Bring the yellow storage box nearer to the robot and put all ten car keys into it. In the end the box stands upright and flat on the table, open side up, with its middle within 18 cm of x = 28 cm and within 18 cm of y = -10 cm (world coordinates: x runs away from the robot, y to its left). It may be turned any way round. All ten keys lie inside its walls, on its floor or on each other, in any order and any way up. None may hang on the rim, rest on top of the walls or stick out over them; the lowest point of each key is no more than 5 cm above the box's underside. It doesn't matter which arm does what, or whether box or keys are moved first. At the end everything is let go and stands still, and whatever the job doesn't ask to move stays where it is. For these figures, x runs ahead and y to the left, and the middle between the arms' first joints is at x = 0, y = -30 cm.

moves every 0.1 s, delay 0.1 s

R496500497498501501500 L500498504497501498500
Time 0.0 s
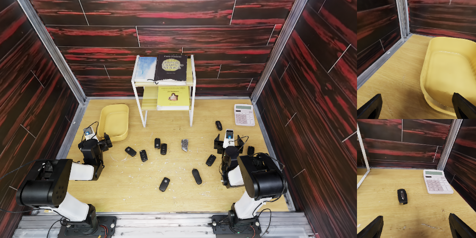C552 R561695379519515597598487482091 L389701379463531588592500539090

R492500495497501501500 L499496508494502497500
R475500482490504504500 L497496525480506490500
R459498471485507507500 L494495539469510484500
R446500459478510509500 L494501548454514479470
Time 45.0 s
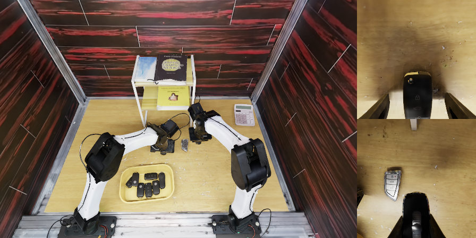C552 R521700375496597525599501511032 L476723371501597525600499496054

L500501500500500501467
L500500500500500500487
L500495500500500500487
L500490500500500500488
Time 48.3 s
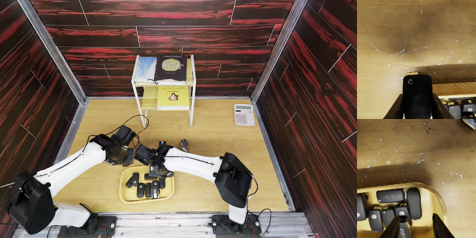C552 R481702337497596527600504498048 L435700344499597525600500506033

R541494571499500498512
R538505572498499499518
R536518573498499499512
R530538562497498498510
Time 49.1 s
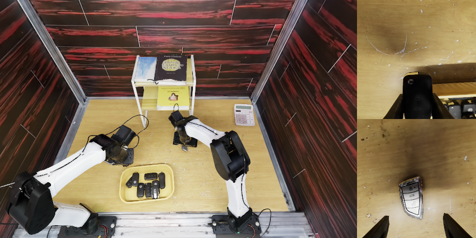C552 R507716377504597525599499486075 L435700344499597525600500506033

R494526505500496502500
R495515504500497502500
R496510502499497501500
R498509500498497501500
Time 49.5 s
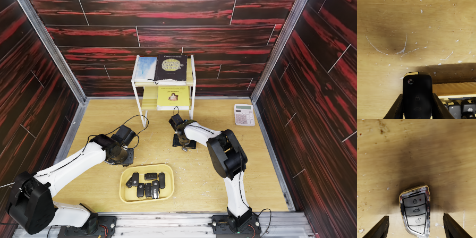C552 R505721378502596527599501487075 L435700344499597525600500506033

R499509499498497500500
R499509498497498500500
R500509497497498500500
R500508497497498500500
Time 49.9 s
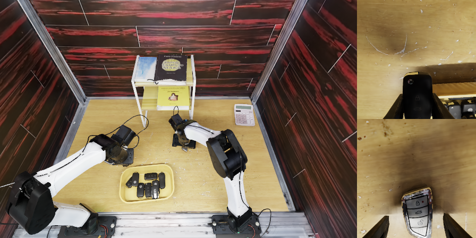C552 R505721378502596527599502488075 L435700344499597525600500506033

R500506498
R500503499
hold
hold
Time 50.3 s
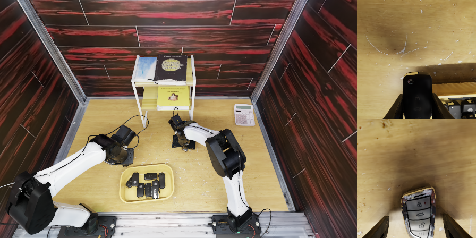C552 R504723378501597525600502490075 L435700344499597525600500506033

hold
R501500500500501500460 L502500497
R501501500500501499460 L504500494
R501501501500501500463 L515500480500499500490
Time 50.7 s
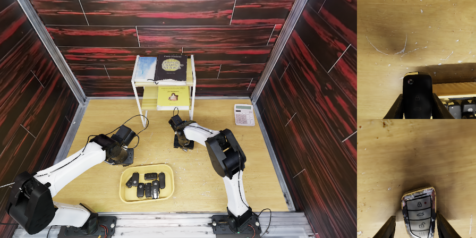C552 R504723378501597525600502490037 L435701344498597525600500505033

R501501501500501500483 L525499467501497499490
R501501500500501500484 L536499452501495499490
R501501500500501499484 L538501445501492499490
L536513446500489500490
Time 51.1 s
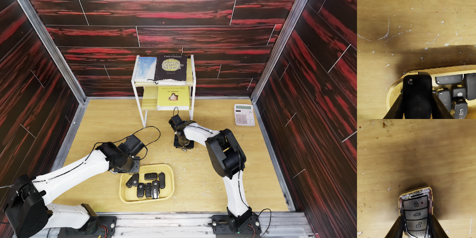C552 R504723378501597525600502490037 L448701330502597525600498500033

L531526450500487501490
L519538466501486501490
L513545481502487501490
L508535496503489499490
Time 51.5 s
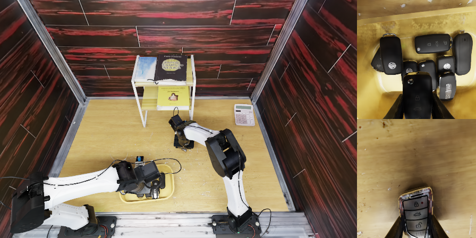C552 R504723378501597525599502490037 L456711314498598522600501504033

L508522504504492498490
R501496500 L509509507505495497490
R501492500 L507504506504496498490
R495472492500494500490 L503503504503497500514
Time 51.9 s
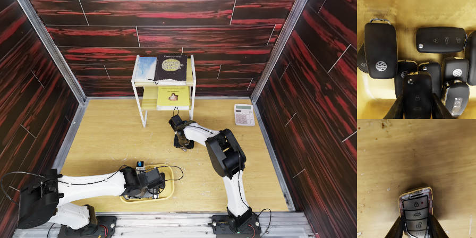C552 R505723378501597525599501489037 L458716314499597524599498510033

R490452484500488500490 L501503503502498501513
R476431464501472501490 L499498502502499501511
R460412448503457503490 L499493502
R447416433504445505490 L489472504
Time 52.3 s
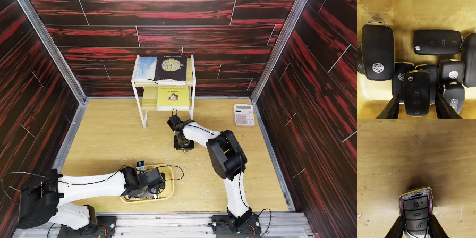C552 R503717371503598521600497501037 L458716315500597524599498511045

R445433425502439505490 L480452507
R449461421500437503490 L457437516
R453482420499436501490 L435436523502500502500
R460497427499442501490 L414458523499502506509
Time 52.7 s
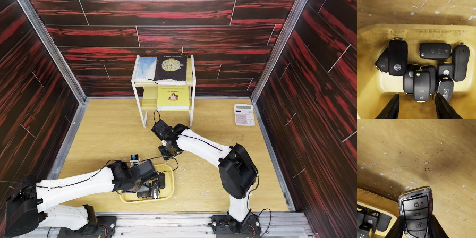C552 R485699350487597520583500556037 L452702320503596528599493514045

R464501437500448503490 L409478519497505508509
R474507460501464505490 L412493517495509507511
R480513479502477507490 L417501516495512506506
R485517492502487508490 L428504516495515503500
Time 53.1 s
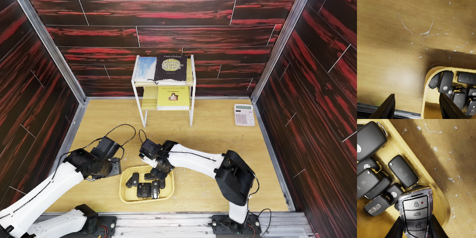C552 R477707330485598509547499588037 L416693330494596529596499526059

R487520498502492508490 L437502519496517501500
R487514500502494508490 L461501517498518500500
R487507500501495508490 L480497518501517499500
R487497500501496508490 L497492517505515498500
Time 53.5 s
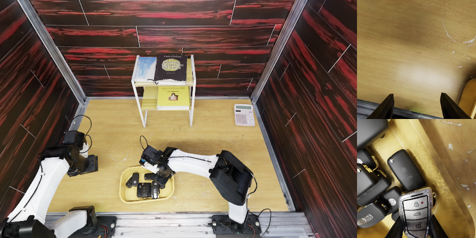C552 R477714330484598509545499590037 L397696331492598520597503523059

R487492499501496507490 L501490515506510498500
R489492498500496506490 L502491512505506498500
R491492497500496505490 L503492511505504498500
R492493497500496505490 L502492511505503498500
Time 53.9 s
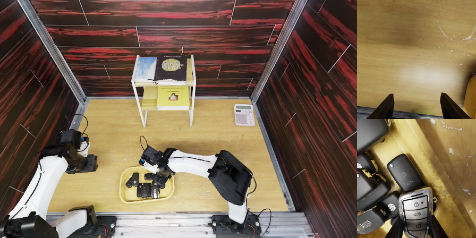C552 R476715331482598510544499590037 L397696332495598521599503513059

R492492497500496505490 L502492510505502498500
R493493498500497505490 L501493509504501499500
R495493498500498504490 L501496506
R497494498 L501498503
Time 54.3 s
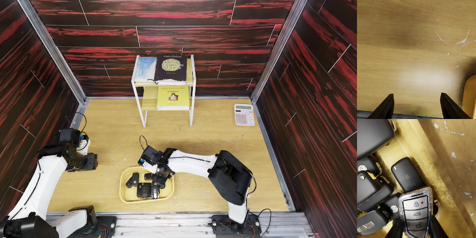C552 R474715330479597509542501591037 L397694335496597526599501512059

R499494499
R499494499
R499494500
R499496500
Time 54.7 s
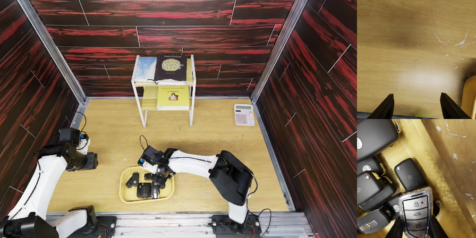C552 R474714330477597509542501591037 L397694335496597526599501512059

hold
hold
hold
R500500500500500499515
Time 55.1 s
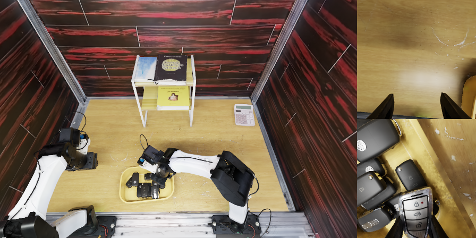C552 R474713330477597509541501591037 L397694335496597526599501512059

R500500500500500499515
R501495501500500499512
R501490501
R510472505
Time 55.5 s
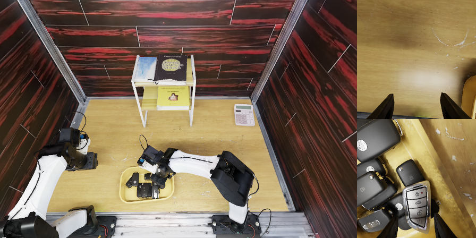C552 R474713330477597509541501591050 L397694335496597526599501512059

R518453509
R535444517500500500510
R551446523500500499510
R550468517498500497506
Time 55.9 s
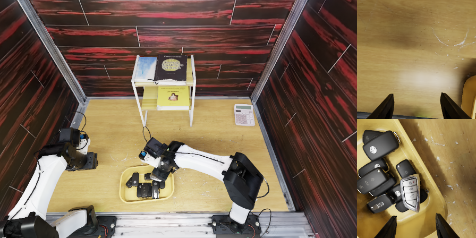C552 R480697335473596513543500590060 L397694335496597526599501512059

R539487508497498495500
R520500499496496495500
R509504496496496496500
R505503496497497498500
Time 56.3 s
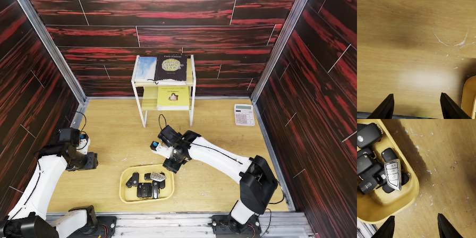C552 R489693338476596512542499591060 L397694335496597526599501512059

R504503498497499498500
R504503499
R504503499
R503502500
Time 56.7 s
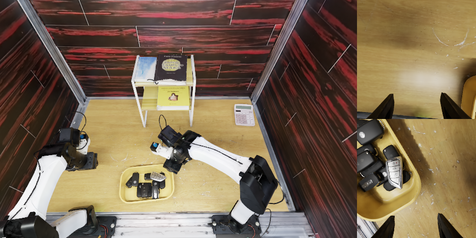C552 R489693337476597511541500591060 L397694335496597526599501512059

R501502500
hold
hold
R499501502
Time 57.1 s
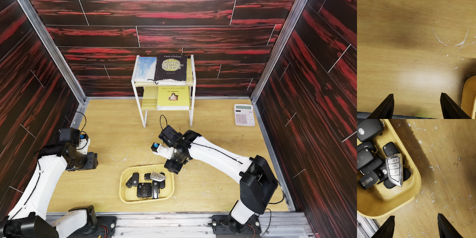C552 R490694337477597509541501591060 L397694335496597526599501512059

R499501501
hold
hold
hold
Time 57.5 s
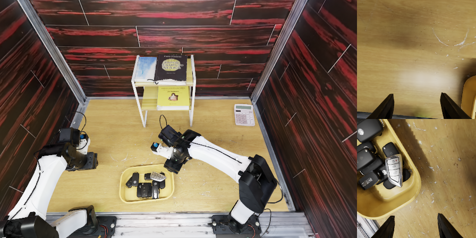C552 R490694337477597509541501591060 L397694335496597526599501512059

hold
hold
hold
hold
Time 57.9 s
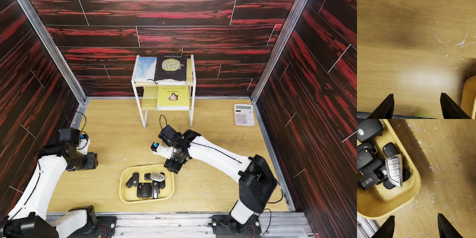C552 R490694337477597509541501591060 L397694335496597526599501512059

hold
hold
hold
hold
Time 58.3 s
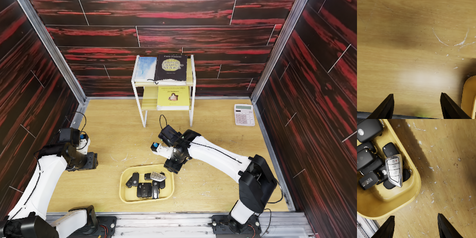C552 R490694337477597509541501591060 L397694335496597526599501512059

hold
hold
hold
hold
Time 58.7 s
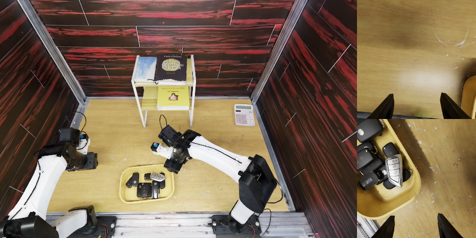C552 R490694337477597509541501591060 L397694335496597526599501512059

done
